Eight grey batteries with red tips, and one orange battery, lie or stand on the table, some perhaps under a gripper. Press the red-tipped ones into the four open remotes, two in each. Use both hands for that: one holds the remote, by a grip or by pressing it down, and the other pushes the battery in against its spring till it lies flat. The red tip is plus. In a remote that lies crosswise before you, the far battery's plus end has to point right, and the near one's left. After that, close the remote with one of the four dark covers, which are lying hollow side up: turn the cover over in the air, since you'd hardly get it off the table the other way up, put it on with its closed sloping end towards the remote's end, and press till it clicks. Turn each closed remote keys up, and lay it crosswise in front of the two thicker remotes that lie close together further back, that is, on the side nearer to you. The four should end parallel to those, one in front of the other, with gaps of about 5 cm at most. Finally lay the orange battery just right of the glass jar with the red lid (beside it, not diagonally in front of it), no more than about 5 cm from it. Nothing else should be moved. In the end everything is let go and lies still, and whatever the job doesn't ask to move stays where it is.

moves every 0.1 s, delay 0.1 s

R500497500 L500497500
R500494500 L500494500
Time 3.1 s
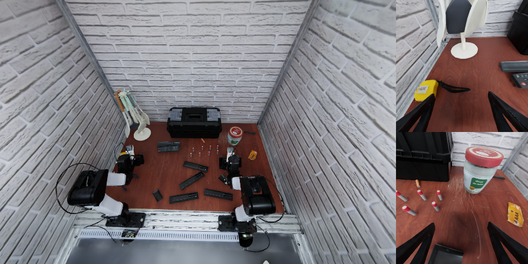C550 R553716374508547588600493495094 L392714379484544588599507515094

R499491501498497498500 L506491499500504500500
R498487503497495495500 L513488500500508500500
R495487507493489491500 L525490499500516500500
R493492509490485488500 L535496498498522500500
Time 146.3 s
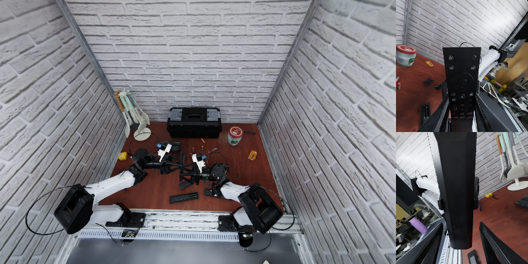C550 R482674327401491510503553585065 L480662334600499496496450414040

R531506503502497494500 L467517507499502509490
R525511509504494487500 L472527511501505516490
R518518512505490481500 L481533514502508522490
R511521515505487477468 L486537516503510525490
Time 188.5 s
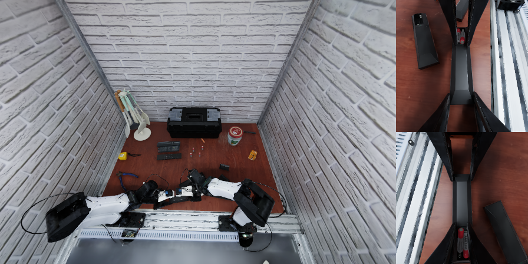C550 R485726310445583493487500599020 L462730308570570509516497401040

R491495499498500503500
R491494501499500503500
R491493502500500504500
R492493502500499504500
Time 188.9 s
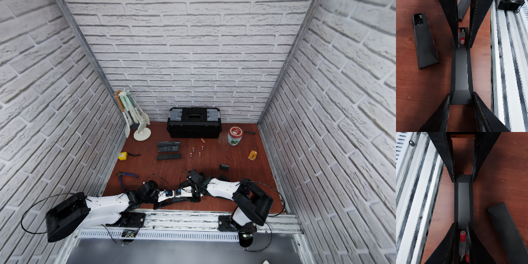C550 R484727309445583492487501599020 L462730308570570509516497401040

R493493502500499504500
R494494501499499503500
R494494501
R495495502
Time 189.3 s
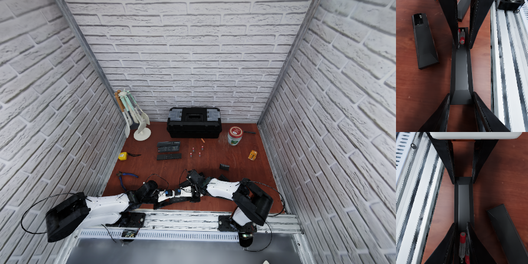C550 R483726309444582491486501599020 L462730308570570509516497401040

R497496502
R499498501
hold
hold
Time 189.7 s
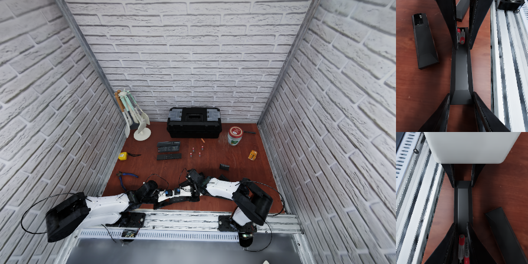C550 R482725309443581491486501599020 L462730308570570509516497401040

hold
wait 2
R501502500500500500486
R501503500500500500486
R502504500500500500494
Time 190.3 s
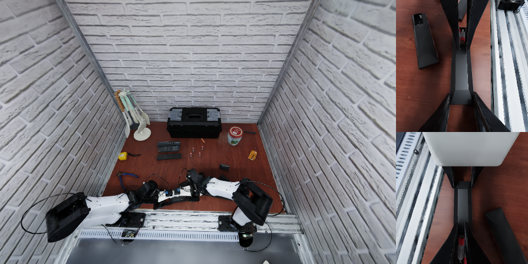C550 R482725309442581491486501599007 L462730308570570509516497401041

R503505500
R508504501
R514504501
R518505501
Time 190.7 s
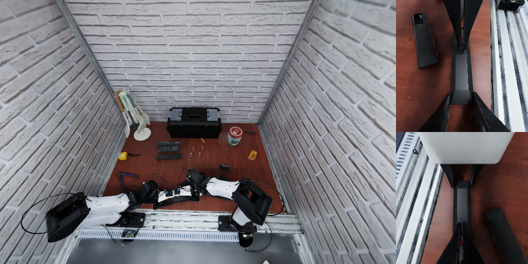C550 R482725310442581491486502599003 L462730308570570509516497401041

R520505499
R520504499
R521505498
R521510494500499495500
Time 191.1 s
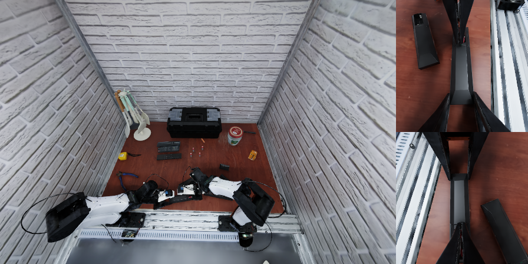C550 R487726312442581492488501599003 L462730308570570509516497401041

R521514489498500492500
R523518487497500489500
R528523486497501487500
R506508491499500495500
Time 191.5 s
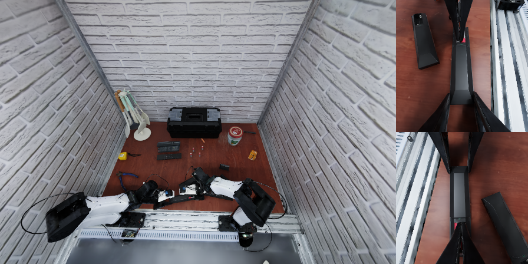C550 R489728312443582491488502599003 L462730308570570509516497401041

R485495494502498502500
R486489495502498502500
R491485496
R504487504
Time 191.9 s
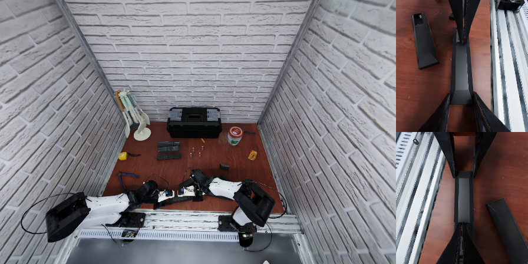C550 R487726310443582490485502599003 L462730308570570509516497401041

R515490506
R515499504
R510506501
R505511496
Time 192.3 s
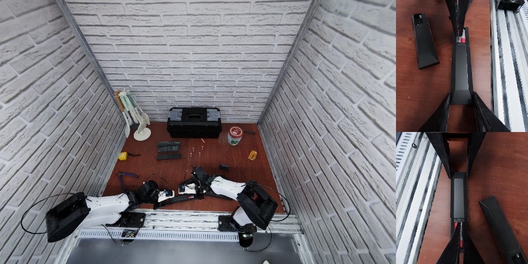C550 R488724312442581492487501599003 L462730308570570509516497401041

R504515495
R510520493498499496500
R515523491497500493500
R522524488496501490500
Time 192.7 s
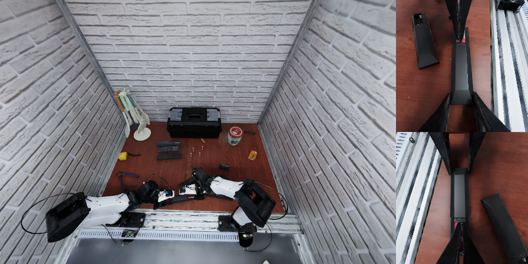C550 R489727311444582491487502599003 L462730308570570509516497401041

R528526487496502487500
R536532483495502483500
R543537480493503479500
R531523485496502486500
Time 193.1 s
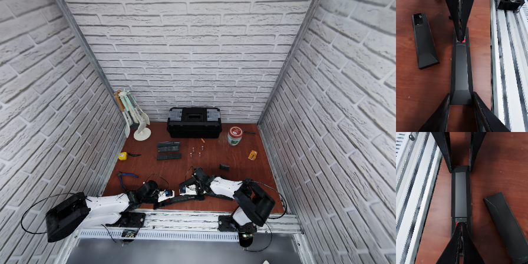C550 R489728311444582490487503599003 L462730308570571509516497401040

R518509491500501493500
R507496497503500499500
R495483503505499506500
R500481504505499499523
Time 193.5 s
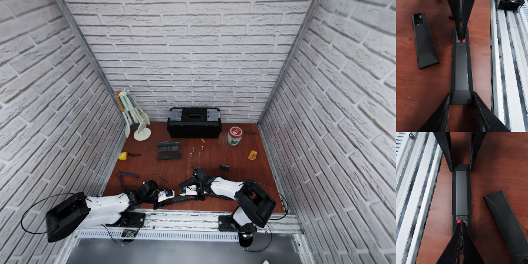C550 R490727311444582491487502599003 L462730308570571509516497401041

R505481504504499491523
R513482503503499482512
R521487499502499476500
R523496495500499479500
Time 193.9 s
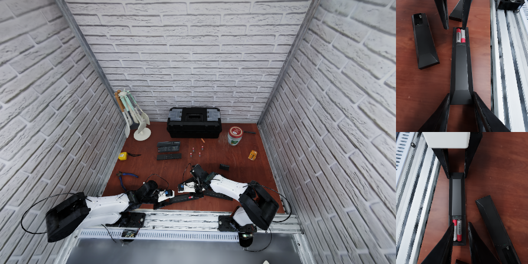C550 R489720314448585494487499599025 L462730308570571509516497401041

R522504493499500484500
R519509493499500489500
R514508495500499492500
R510506497501499495500
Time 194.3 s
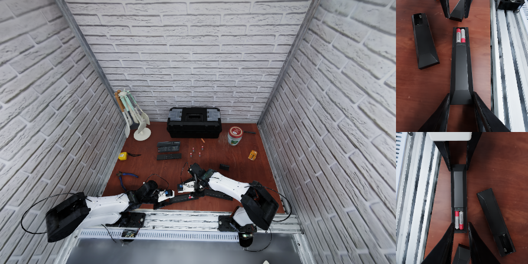C550 R492718313458590493487502599025 L462730308570571509516497401041

R508505497501499496500
R506504498501499497500
R504503498
R503503498
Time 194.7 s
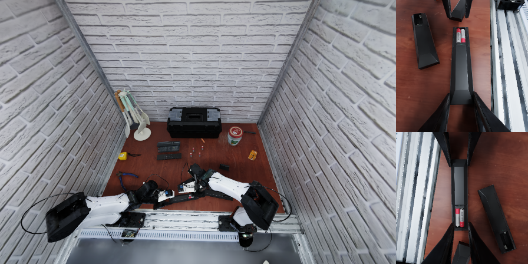C550 R493719313460592494487501599025 L462730308570571509516497401041

R502502498
R501501498
hold
hold
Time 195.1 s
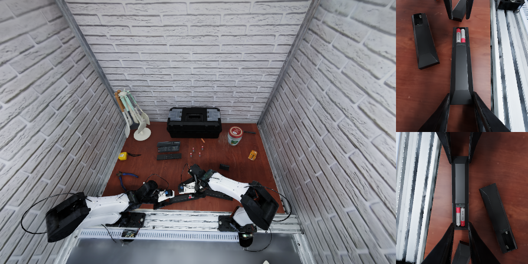C550 R494720312462592494486501599025 L462730308570571509516497401041

hold
L500500500500500500520
L500500500500500500520
L500500500500500500515
hold
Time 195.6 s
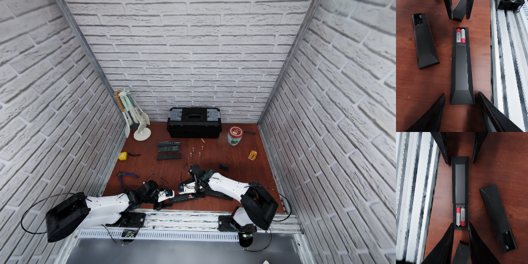C550 R494720312462592494486501599025 L462730308570571509516497401059

hold
hold
R500495500500500500534 L500491500500500500510
R500491500500500500534 L500482500500500500510
R506488506500502499518 L500468501500500498506
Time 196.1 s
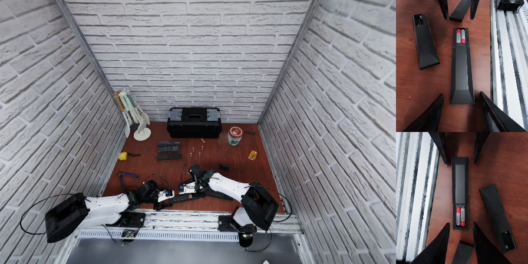C550 R494719312462592494486501599049 L462729308571570510516498401067

R511486514500503498500 L500462502499500498500
R513486519501504498500 L497465499497501500500
R521490527501506496500 L496471500495503498500
R527496530501506495500 L496474502494505496500
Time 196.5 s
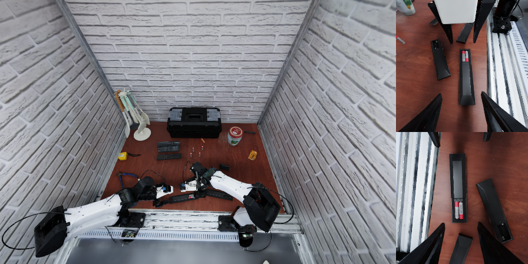C550 R497717315463593494489502599058 L464714311576563514517501401070

R533499535501507493500 L498474504495506492500
R525501527500504494500 L501478500497507492500
R525503526500504493500 L504475500498509489500
R528504528499504493500 L506472503499509487500
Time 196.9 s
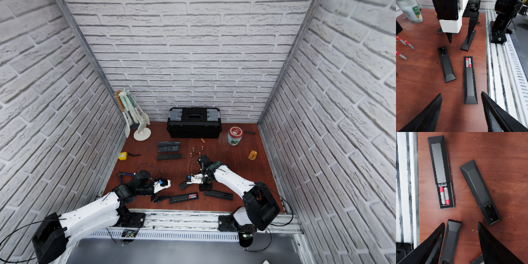C550 R506716324468595498498502600058 L463706314581558511516497401070

R533504533499506492500 L507466508500509485500
R527503528500505494500 L508471505501509487500
R526503526500504493500 L509468505502509485500
R529504527499505493500 L509466507503509484500
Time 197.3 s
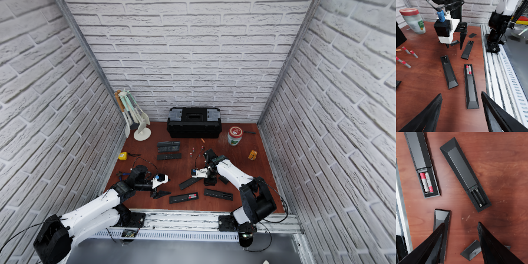C550 R514717332472596500506502600058 L463700318587549509513494401070

R534504533499506492500 L509461511503509482500
R529504528499505493500 L509466508503508484500
R528504526499504493500 L509465508503508484500
R530504527498505493500 L508464508503508483500
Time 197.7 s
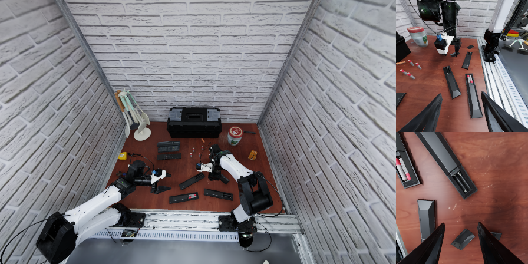C550 R522718341478597502513501599058 L464693322593537506508494401070

R535505532498507492500 L508460513502508481500
R530505526498506493500 L507464510502507484500
R529506524498505493500 L507463509503507484500
R529506522498505493500 L507463508503507484500
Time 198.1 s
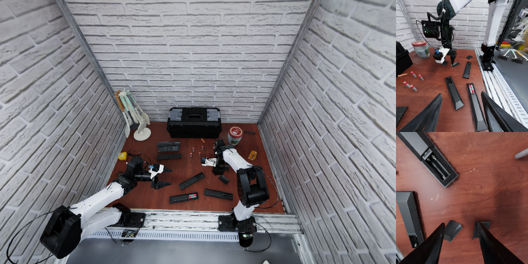C550 R530719349483599503520500598058 L466685326597523502504494400070

R530506524498505493500 L506465510502506485500
R528506521498505494500 L506468509502505487500
R521505515497503495500 L504472507503505489500
R517508511497502496500 L506475505503504491500
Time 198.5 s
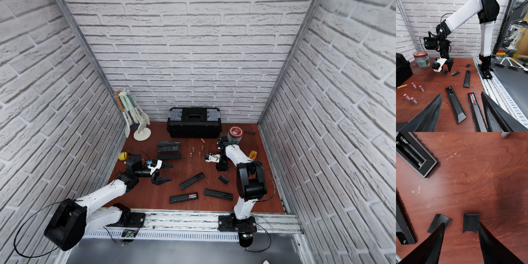C550 R537720356488599504526499597058 L467678329599511499499494400070

R515510509497502496500 L507480504502503493500
R514511508497502496500 L509483503502503494500
R513510509498502497500 L509485503502502495500
R512509510499502497500 L509487503501502495500
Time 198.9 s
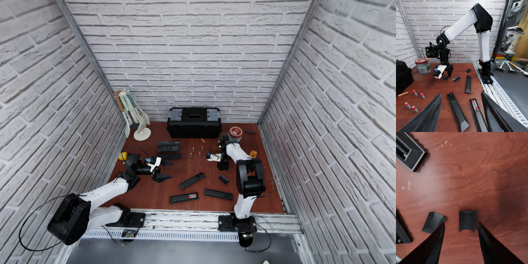C550 R540722358491600502527501596058 L469674330600504497497496400070

R510508509 L507489503501502496500
R508509509 L508492503
R507510508 L509493502
R507509507 L508494501
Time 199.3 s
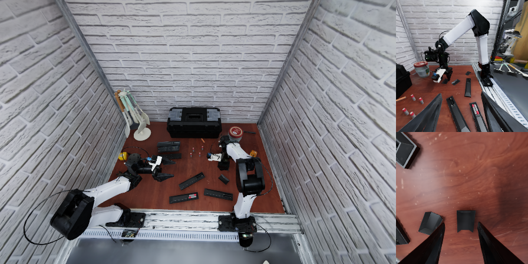C550 R541723359492600502528500596058 L471672331600501495495496400070

R506508506 L506496502
R506507504 L504497503
R506507503 L503498504
R506507503 L503498504
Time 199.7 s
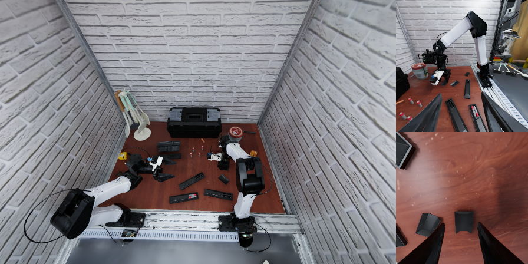C550 R541724360492600503528499596058 L472671330600500494494497400070

R506507503 L503498504
R506505503 L502498503
R504502503 L501499502
R501498504
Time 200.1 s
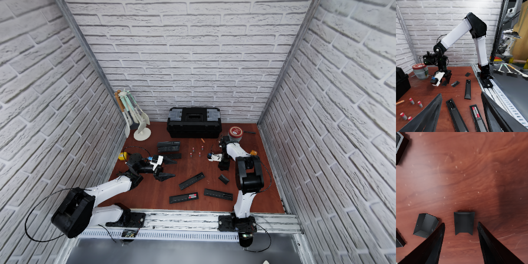C550 R543726360493600501529501596058 L472671331600500495495497400070

R500498503
hold
hold
hold
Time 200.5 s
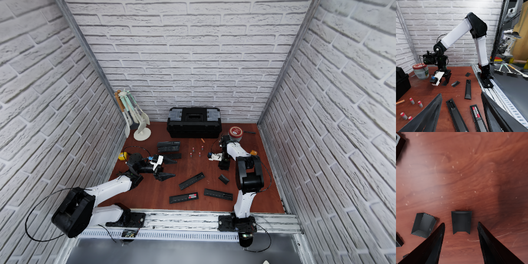C550 R543725361493600502529500596058 L472671331600500495495497400070

hold
R500504501
R500508504
R500508504
R500505504
R500501503
R500499502
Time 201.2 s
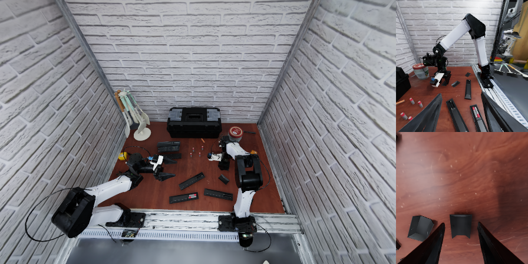C550 R543728361493600501529501596058 L472671331600500495495497400070

R500505502
R500511501
R500514500
R500516498
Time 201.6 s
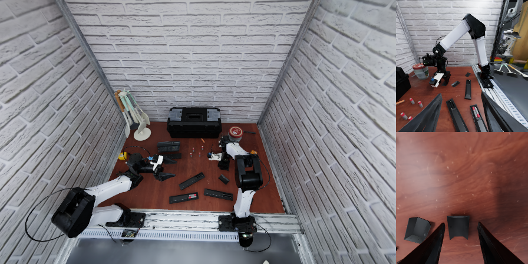C550 R543728363493600503529499596058 L472671331600500495495497400070

R500514495
R500512495
R500509494
R500507494
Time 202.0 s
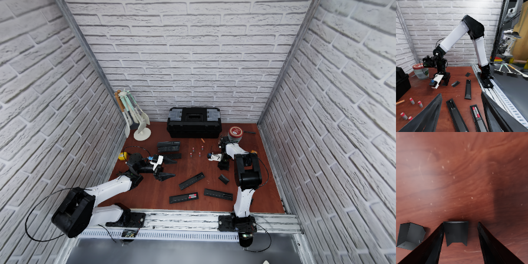C550 R543731363493600503529499596058 L472671331600500495495497400070

R500506493498501500471
R500506493498501500471
R500506493497501500484
R501506492497501500489
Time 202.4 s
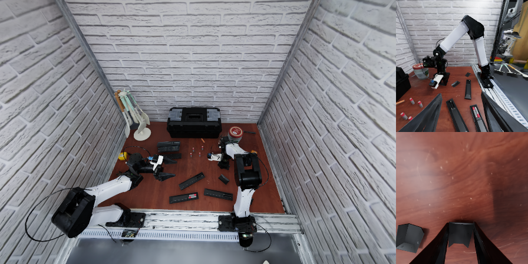C550 R543731364493600504529498596041 L472671331600500495495497400070

R501506492497501500489
R500506492497501500489
R500500493
R500493493
R500485493
R500477492
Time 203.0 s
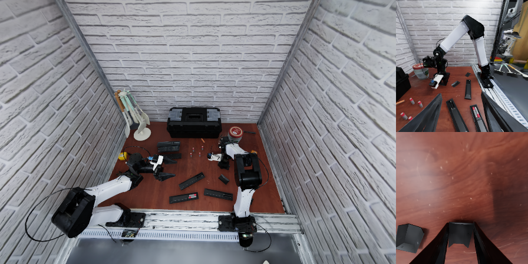C550 R543731363493600504529498596041 L472671331600500495495497400070

R496462492498500504490
R491448495502500507490
R481442495506499515490
R472443492507498522490
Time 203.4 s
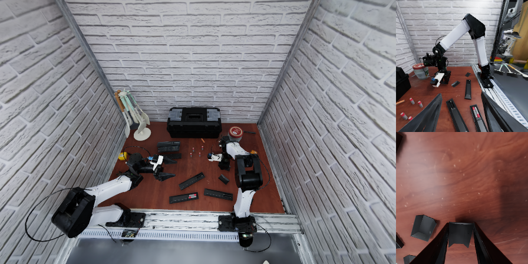C550 R542726360491600499529503596041 L472671331600500495495497400070

R465449487506497527490
R462455484505496529490
R460458481505495530490
R459457480506495531490
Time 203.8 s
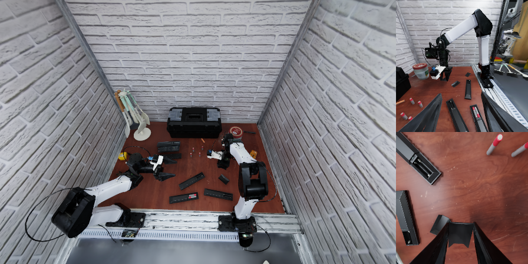C550 R534713356467594504527505596041 L472671331600500495495497400070

R458454482507496532490
R458453483507496532490
R458452485508496532490
R459451486508496532490
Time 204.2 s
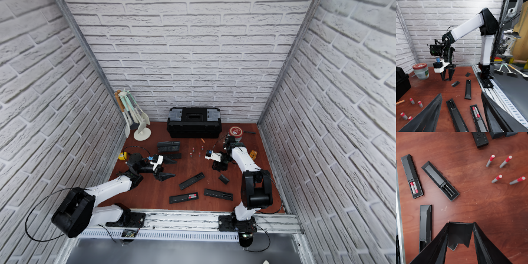C550 R525706350446584505523509597041 L472671331600500495495497400070

R458451486509496533490
R458449487509496533490
R458448486509496534490
R457446486509496534490
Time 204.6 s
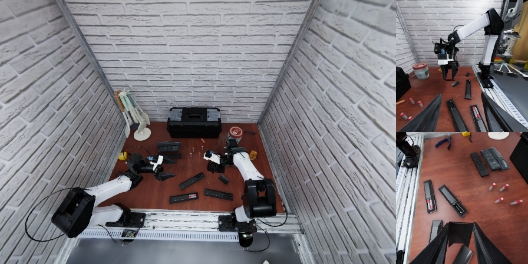C550 R516698345426567508519510598041 L472671331600500495495497400070

R459446485509496534490
R460444486509496534490
R461443487510495534490
R461441488510495534490
